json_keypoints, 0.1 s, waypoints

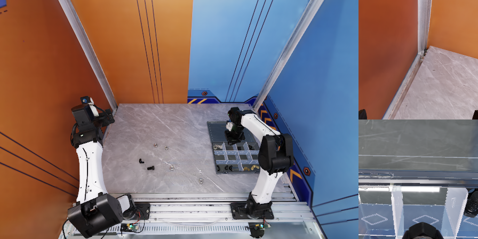R 348 -261 91, -3 0 -100, 3 -100 0, 23. L 358 455 338, 84 34 -43, 38 -93 -1, 95. Camera -123 56 875, 65 0 -76, 0 -100 0
{"right": {"points": [350.6, -260.5, 211.0, 346.9, -239.4, 91.0, 348.3, -282.4, 91.1]}, "left": {"points": [258.1, 414.2, 389.4, 380.3, 402.1, 337.8, 336.7, 508.8, 338.4]}}

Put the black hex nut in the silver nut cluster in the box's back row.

{"right": {"points": [348.7, -264.9, 177.9, 346.9, -254.4, 57.9, 348.4, -274.4, 57.8]}, "left": {"points": [257.5, 414.6, 389.3, 380.0, 402.3, 338.8, 336.5, 508.9, 338.6]}}
